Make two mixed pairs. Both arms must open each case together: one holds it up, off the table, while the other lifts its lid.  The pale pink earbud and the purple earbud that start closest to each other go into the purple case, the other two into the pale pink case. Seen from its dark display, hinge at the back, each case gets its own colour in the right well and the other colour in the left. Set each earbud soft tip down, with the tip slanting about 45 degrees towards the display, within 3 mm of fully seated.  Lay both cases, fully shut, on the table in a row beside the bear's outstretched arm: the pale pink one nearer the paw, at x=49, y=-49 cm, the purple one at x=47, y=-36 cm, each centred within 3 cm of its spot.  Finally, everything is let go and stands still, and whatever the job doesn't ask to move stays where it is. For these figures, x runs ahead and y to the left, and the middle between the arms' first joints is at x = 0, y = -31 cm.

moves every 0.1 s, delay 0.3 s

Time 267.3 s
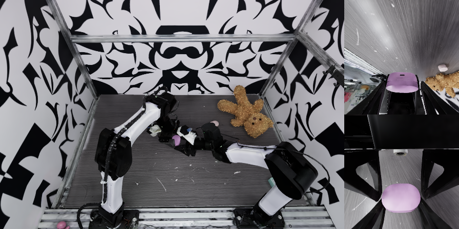C552 R502688355414543527531501595059 L502685356538591486529503596074

hold
hold
hold
L500500500500501500495
L500500500500500500495
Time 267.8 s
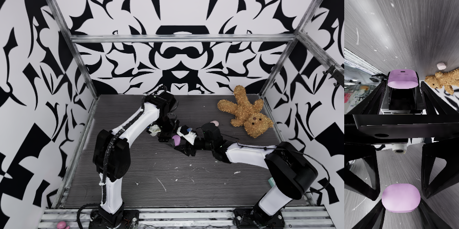C552 R502688355414543527531501595059 L502683356539591488529501596074

L500500500500501500491
L500500500500501500491
L500500500500500500491
L500500500500500500491
L500500500500501500491
L500500500499501500491
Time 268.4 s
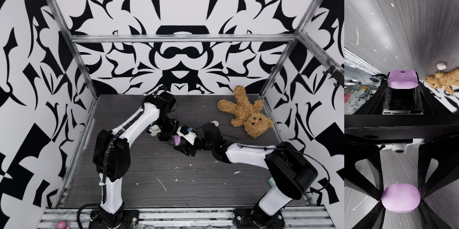C552 R502688355414543527530501595059 L502683356539591488529500596061

L500500500499500500495
L500500500499500500495
L500500500499501500495
L500500500500501500506
hold
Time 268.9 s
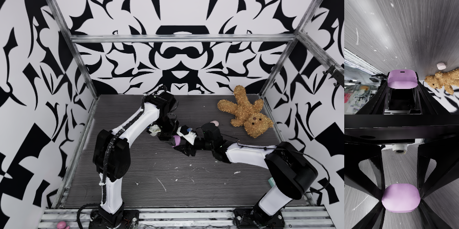C552 R502688355414543527530501595059 L502683356539591488529500596058

hold
R500501501500500501500 L500499500497501494500
R500501501500500502500 L499497500495501487500
R500501501501500503500 L499496499493501481500
R499501501501500504500 L500495499492501476500
R499501501502500505500 L500495499492501475500
R500502501502500505500 L500495499492502475500
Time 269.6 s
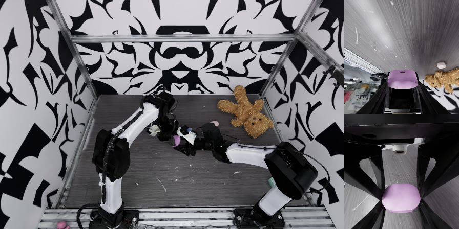C552 R502688355414543527530501595059 L502683356541590487529501596058

R500503501502501506500 L500496500492502476500
R500503501502500506500 L500496500492502476500
R500504501502500506500 L500498500491501475500
R500507501501500505500 L500500500491501475500
R500509500501500505500 L501502500490502474500
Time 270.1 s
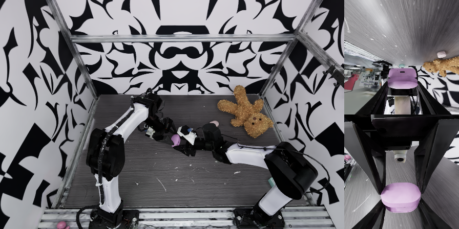C552 R502688355413540528530501595059 L501681356565574480529500596058

R500510500500500504500 L501503500490502474500
R501510500500500504500 L502504500489502473500
R501509499500500504500 L501502499489502473500
R500507499501499504500 L502501499492501479500
R500506499501499504500 L502501498494501486500
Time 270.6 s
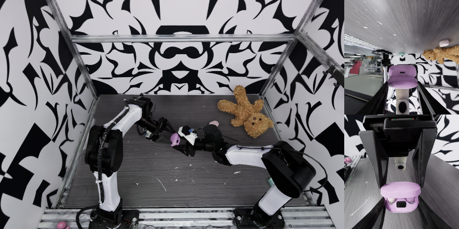C552 R501687355411535529531500595059 L499679356583550475529500596058

R500505499501499503500 L502500499496500492524
R500506499 L502501499496500494524
R501509499 L502502499495500495515
R502512498 L502502499494500496500
R503513498 L502502499494499496500
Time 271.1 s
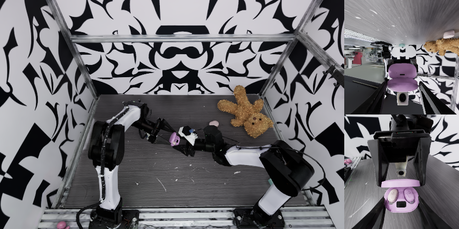C552 R501686356410531529530499595059 L498679357590534472530498595074

R503514498 L503503500494499496500
R503514499 L503503500494499496500
R503514499 L503502501494499496500
R503514499 L503502500494499496500
R503514499 L503502500494499496500
R503514498 L503502500494499496500
R503514498 L503502500494499496500
R503513498 L503502501494499496500
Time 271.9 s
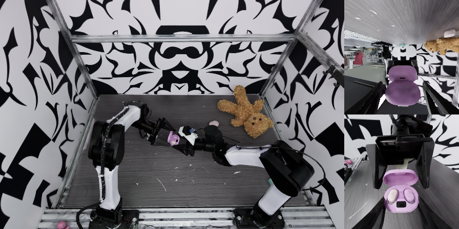C552 R500685356409530529530498595059 L498679356590534472531497595082

R503509499 L502503500494499497500
R503509499 L501502500496499498500
R503509499 L501500499497500498500
R503510499 L501500499497500498500
R503510499
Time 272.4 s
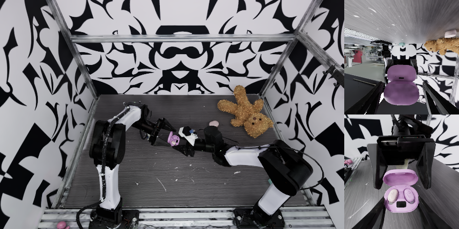C552 R500686355409530529530499595059 L499680357591531471530499595082

R503510499
R503510499
R503510499
R503509499
R502506500
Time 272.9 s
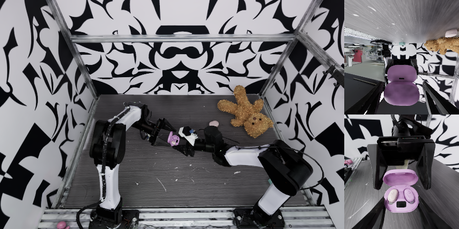C552 R500686355409530529530499595059 L499680357591530471530500595082

R502506500 L500498501
R502506500 L500498501
R502506500
R502506500
R502506500
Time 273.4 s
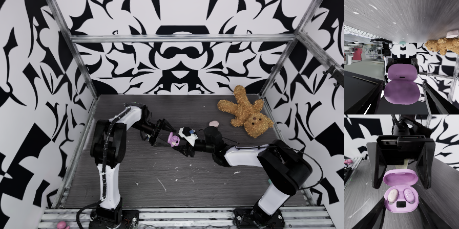C552 R501687355409530528530500595059 L499680356591529471530502595082

R502505500
R502503500
hold
hold
hold
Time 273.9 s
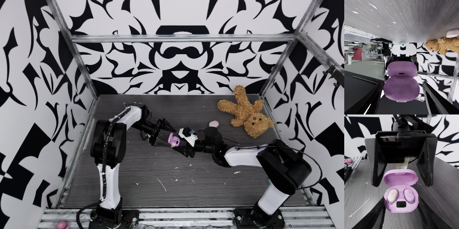C552 R501688355409531528530500595059 L499680356591528471530502595082

L496501501501500501495
L493501501501500502495
L494501501
L493503500500500502495
L490504501500500503495
L490505501
L492505501
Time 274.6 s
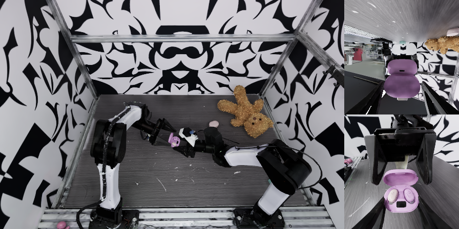C552 R501689355409531528530501595059 L499679356591528470531501595076

L494505499500500503500
L495505499500500503500
L495505499500500503500
L495505499500500503500
L495505499500500503500
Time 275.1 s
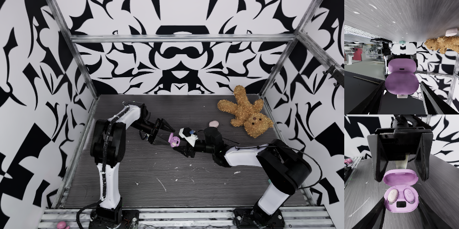C552 R501689355409531528530501595059 L498679357591528471530501595073

L495505499500500503500
L495505499500501503500
L496504498
L498503498
L499503499
L499502499
L499502499
L500502500
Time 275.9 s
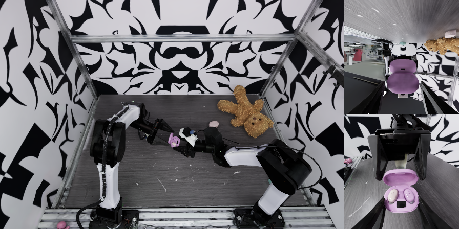C552 R501689355409531528530501595059 L497680357591530471530501595073

L500502500
L500502500
L499502500
L500502500
L500502500
L500502500
L500502500
L500502500
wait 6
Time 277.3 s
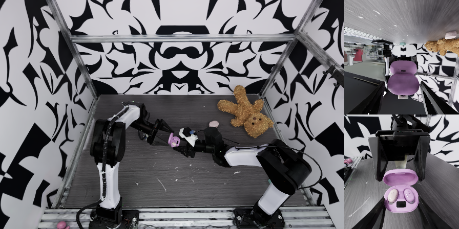C552 R501689355409531528530501595059 L496680357591530470531501595073

hold
L500500500500500500495
L500500500500500500495
L500500500500500500495
L500500500500500500495
L500500500500500500495
L500500500500500500495
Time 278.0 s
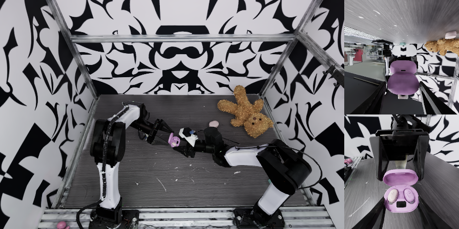C552 R501689355409531528530501595059 L496680357590530470531501595067

L500500500500500500495
L500500500500500500495
L500500500500500500495
L500500500500500500495
L500500500500500500495
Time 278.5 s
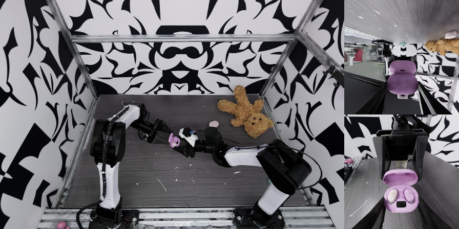C552 R501689355409531528530501596059 L496680357590530470531501595059

L500500500500500500508
hold
hold
hold
L501500499501500504500
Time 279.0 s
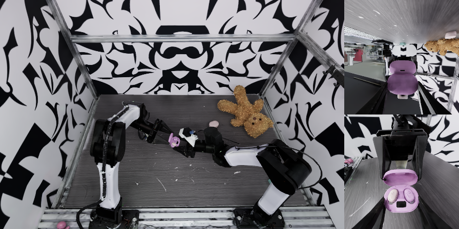C552 R501689355409531528530501596059 L496680357590530470531501595059

L502500499503500507500
L504500499505500513500
L503498500507499518500
R499498502 L504498500508498521500
R499498501 L505499499509498523500
R499498501 L506499499509498523500
R499498501 L506500500510499523500
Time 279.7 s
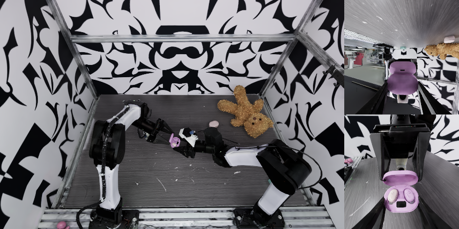C552 R501689355410532528530502595059 L497681356586541470531502595059

R499497502 L507500500510499523500
R498496502 L507500500510499523500
R498495502 L506500500510499523500
R498494502502500502500 L506500500510499522500
R497493502502499502500 L505500500510498520500
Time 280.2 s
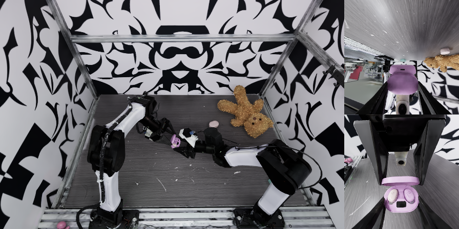C552 R502690354410533528530502595059 L499682356571566474531504595059

R496492502503499503500 L505500500510498519500
R496491502503499503500 L504500501509498518500
R496490503503499504500 L503499501509499517500
R496490503502500504500 L503499502508499514500
R496491502502500503500 L503501501507499512500
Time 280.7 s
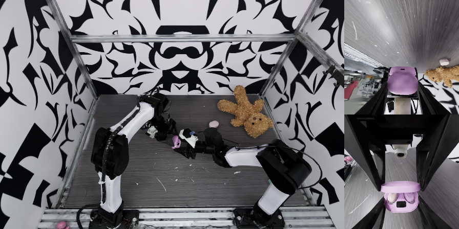C552 R502691354410535528530502595059 L501684355550584480531504595059

R497493502 L503503501505499510500
R497494501 L503504501504499509500
R497494501 L503503501503500506500
R497494501 L503503501502500503500
R497494501 L502503501
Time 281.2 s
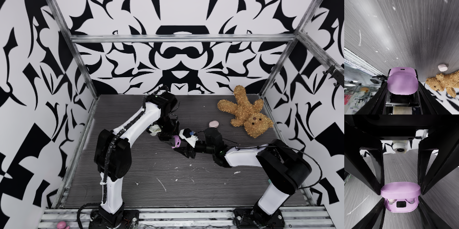C552 R502690355410533528530500595059 L501683355535593487530502595059

R497494501 L503503501
R497494501 L503502501
R497494501 L503503501
R497494502 L503502502
R498494502 L503503502
R498495502 L503503502
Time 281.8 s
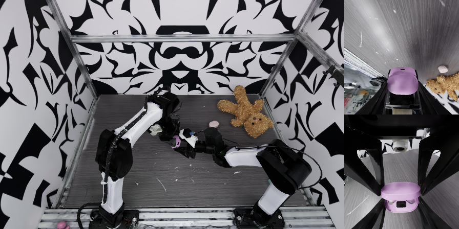C552 R502690355410533528530500595059 L501684355532594488530502595059

R498495502 L504503502
R498495502 L503503502
R498495502 L504503502
R498495502 L504503502
R498495502 L504503503
R499495503 L504503503
R499495503 L504503503
R499496503 L504503503
R499496503 L504504503
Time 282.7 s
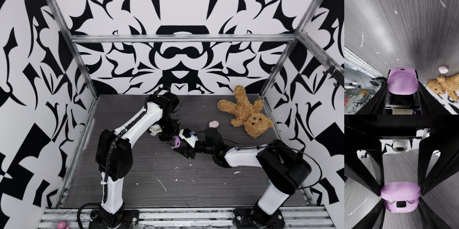C552 R502690354410533528530501595059 L501683355531594488530502595059

R499496502 L504504503
R499496502 L504504503
R499496502 L504504503
R499496502 L504504503
R499496502 L504503502
R499496502 L503503502
R499496502 L502503501
R499496502 L501502500
R499497501 L501502500
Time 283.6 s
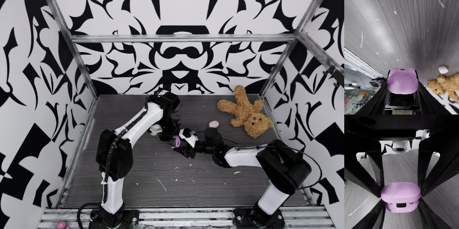C552 R501690355410532529530501595059 L501684355531594488530502595059

R499497501 L501502500
R499497501 L501502500
R499497501 L501502500
R499497501 L501502500
R499497501
R499497501
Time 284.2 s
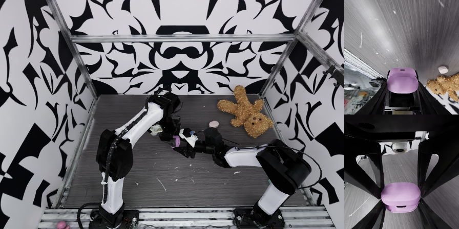C552 R501690355410532529531502595059 L502684355531594489530502595059

R499497501
R499497501
R499497501
R499496501
R499496501
R499497501
R499497500
R499497500
R499497500
R499497500
R499497500
R499497500
R499498500
R499498499
R499498499
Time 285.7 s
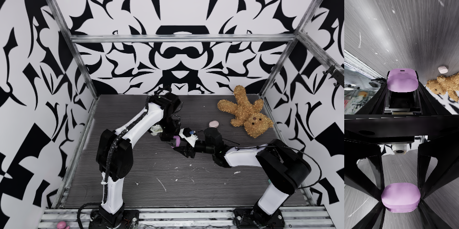C552 R501690355410532529531502595059 L502684356531594489530501595059

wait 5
L500500500500500500517
L500500500500500500517
R500502499 L499500499500500501510
R501503500 L499500497
R501502501 L499500497
R501503501 L498500497
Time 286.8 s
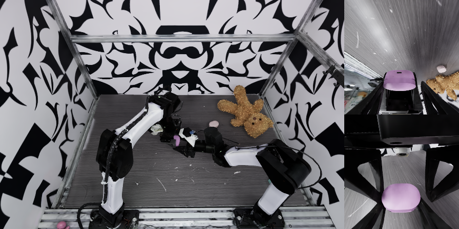C552 R501689355409531528529500596059 L502684356532594490530500596075

R501502501 L499500497
R501502501 L499500497
R501502501 L496492498
R502502501 L494483498
R502502501 L492476499
R502505500 L490470499
R511515510493507494500 L478476498501500504500
R520527519488514489500 L467484496502501509500
R528537528484520485500 L456491496503501513500
R535545534481525483500 L450491495505501515500
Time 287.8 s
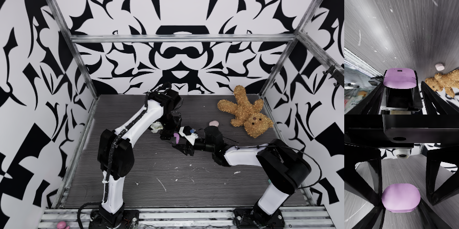C552 R500684356408526529529496595059 L502680357532594490529500596075

R541550537480529482500 L458489492504502513500
R549555545481535481500 L461487488502501513500
R549555542483534482500 L463487484499500513500
R547554536485530483500 L463487479496499513500
R545549532487527485500 L466487473494500512500
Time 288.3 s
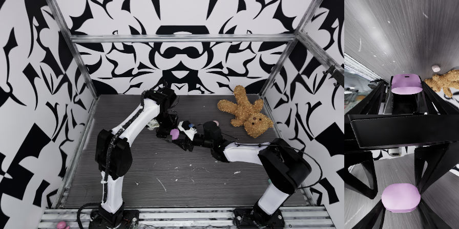C552 R500683362411530534536500593059 L498680361530595495530495595076

R552552542487533484500 L472486468492501510500
R546550534486529485500 L477485473495501508500
R536553523485525487500 L483483485500502505500
R533554520485524488500 L486483491503502504500
R536557525485528489500 L487482493504502503500
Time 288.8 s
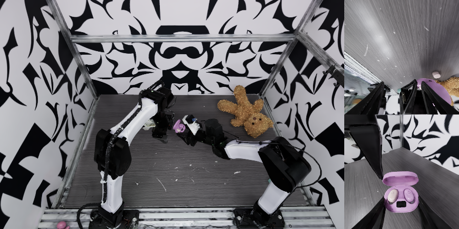C552 R509687375424536554559500581059 L492681360522597492528501596076

R539557528487530490500 L488482494504502503500
R542554530489531492500 L488482494504502503500
R542555529492530493500 L488482495505502503500
R541556528494529495500 L489482495505502503500
R534549517495523495500 L489482495505502502500
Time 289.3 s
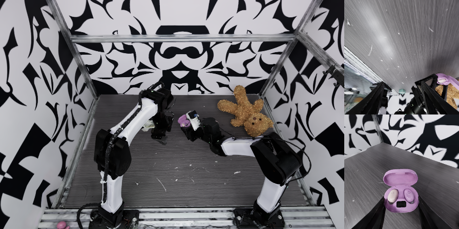C552 R515694385441542569576501565059 L491681358521597490528504596076

R527553507494516495500 L489482495505502502500
R521555500494511496500 L489482495505502502500
R517554497494507496500 L489483496505502503500
R517552494493506495500 L489483496505502503500
R516540492493505494500 L489483496505502503500
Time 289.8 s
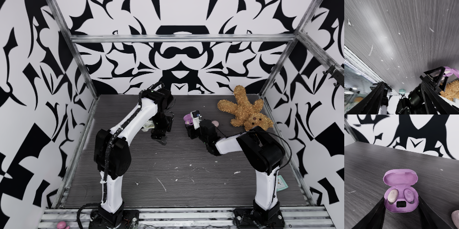C552 R523706396462543582591501542059 L491681358521597490528504596076

R516530492493505495500 L489483496505502502500
R517529491492505494500 L489483496505502502500
R517532490491504494500 L491484496504501502500
R517533490490504493518 L491488496503501502500
R517533489490504493518 L492491497502501502500
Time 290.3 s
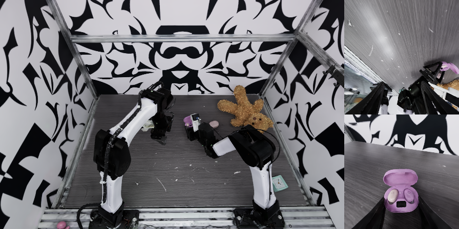C552 R523712398463540584592502540059 L490680358521597491528503596076

R517534489490504493512 L493490497502501502500
R517534489490504493500 L493490497502501502500
R517535489490504493500 L493490497502501502500
R517536488489504493500 L493490498503501502500
R517536488489504493500 L493490498503501502500
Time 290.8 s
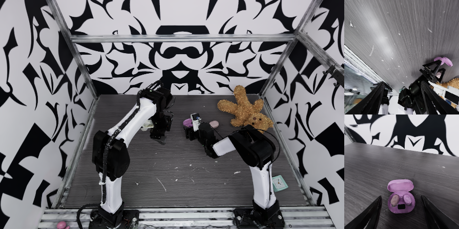C552 R523711398463539584592502540075 L490679357521597491528503596076

R517537488489504492500 L493490498503501502500
R519528484489504492500 L493490498503501502500
R520519481489504492500 L494490498503501501500
R523509473489504492500 L494490498503501501500
R525503467489504492500 L494490498503501501500
R525505466489504492500 L494490498503501502500
R524514467488504492500 L494490498503501502500
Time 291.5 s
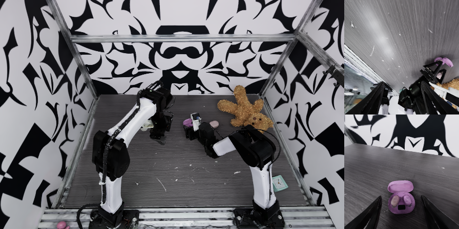C552 R523711398463539584592502540075 L490679357520598491528503596076

R523526467486504491500 L494491498503501501500
R522533467485503490500 L495492498
R520533469485503490500 L495492498
R519531471486503491500 L496493499
R519530472486503491500 L496494499
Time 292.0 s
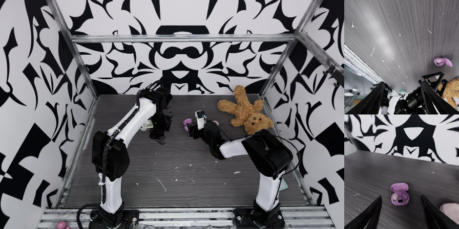C552 R527698393463535586592502539075 L489679357520598492528502596076

R519531473487503491500 L496494499
R518532473487503491500 L496494499
R518533473487503491500 L496494499
R517534475486503491500 L496494499
R517535478487503491500 L496494499
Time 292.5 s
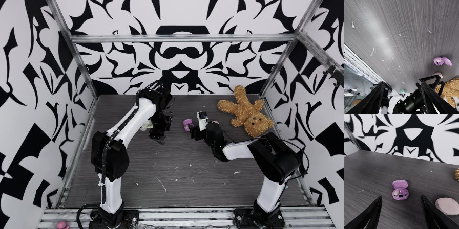C552 R528696389463536586592503539075 L489678357520598492528502596076

R516536480487503491500 L496495499
R516538480487503490500 L497496499
R516538480487503490500 L497499499
R516538480487503490500
R516537480487503491500
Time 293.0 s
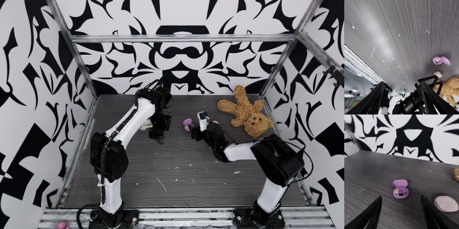C552 R529695388463536586592503539075 L489677357520598494529500596076

R516537480487503491500
R514533482488502492500
R512528485490502493500
R511526486490502493500
R511526486490502493500
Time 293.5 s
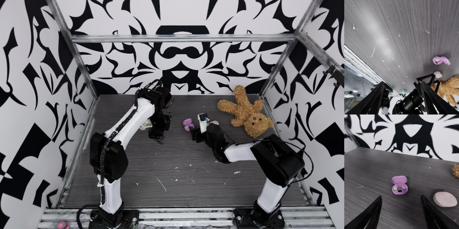C552 R530697387465540585593502538075 L488677357519598494529500596076

R511526486490502493500
R511525486491502494500
R510524486491502494500
R509523488492502494500
R508521489492501495500
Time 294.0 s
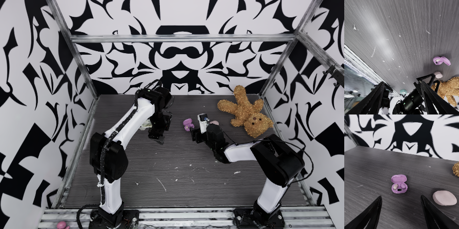C552 R530698386465541584593501538075 L488677356519598494530500596076

R508520490493501495500
R508520490493501495500
R508520490493501495500
R509520490493501495500
R508520490493501495500
R508520490493501495500
R508519490493501495500
R509520490493501495500
R508520490493501495500
R508520490493501495500
R508520490493501495500
R508520490493501495500
R508519490493501495500
R507517491493501496500
R505512494495501497500
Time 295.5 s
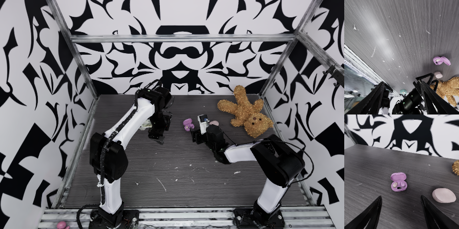C552 R531699385466542584593501537075 L488677356519598494530500596076

R504507496497501498500
R503506496497500498500
R503506497
R503506497
R502506497
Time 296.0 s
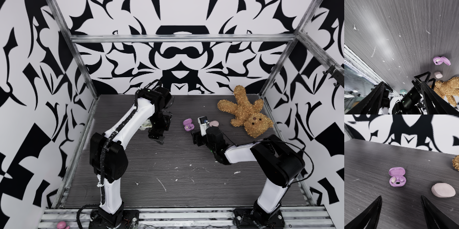C552 R532702384468547583593500536075 L488677356519598494530500596076

R502505497
R502505497
R502505497
R502505497
R502505497 L502500504502507497500
R502505497 L503501508505514494500
R502505497 L504502511508520491494
R502505497 L506502515510523489494
R502504498 L508501518512524487491
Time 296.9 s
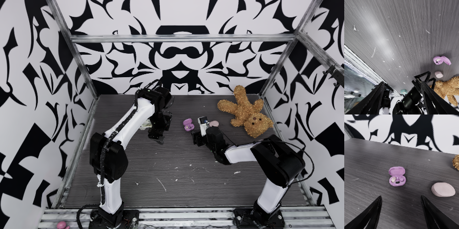C552 R532703384468547582593500536075 L488677356519598494533500595076

R502503498 L510500520513525486494
R501502499 L510499519514526486493
R501502499 L511499520515526486500
L512498520516526486494
L512498520517526486500
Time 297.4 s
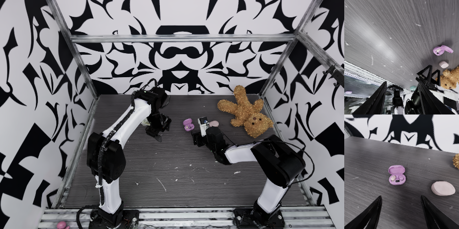C552 R532703383469549582593499536075 L488679360527596496555488583064

L512497520518525486493
L511496521519525486495
L512495522520525486494
L512495523521525486500
L512495522521524486494
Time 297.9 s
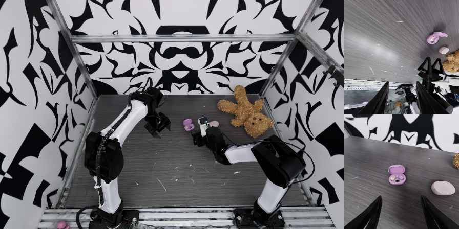C552 R533704383469549581593499536075 L489681363538593499574471561054

L512495522522524486500
L512493522523524486494
L513492523524524486500
L513491523525524487494
L513491524526523487495
